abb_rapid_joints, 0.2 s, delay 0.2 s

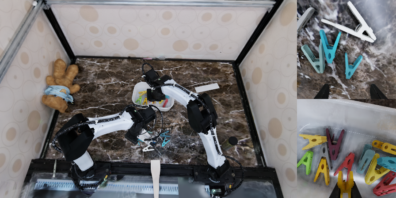R joints 38 131 107 -51 3 33, 402 -3 50, 23 12 -97, 10 -99 -10, 16. L joints -53 96 59 -53 0 69, 169 82 56, 1 0 -100, -85 53 -1, 57. Camera -126 17 961, 50 1 -87, 3 -100 0
T_ROB_R: MoveAbsJ [37.9,131.3,107.3,-51.4,2.9,32.7], vmax, fine, tool0;
T_ROB_R: g_MoveTo 16.3;
T_ROB_L: MoveAbsJ [-53.3,95.9,59.3,-53.1,-0.3,68.7], vmax, fine, tool0;
T_ROB_L: g_MoveTo 57.3;

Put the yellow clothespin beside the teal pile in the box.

T_ROB_R: MoveAbsJ [37.9,131.3,107.7,-51.4,2.9,32.7], vmax, fine, tool0;
T_ROB_R: g_MoveTo 0.0;
T_ROB_L: MoveAbsJ [-53.4,96.3,59.0,-52.8,-0.3,68.8], vmax, fine, tool0;
T_ROB_L: g_MoveTo 58.5;
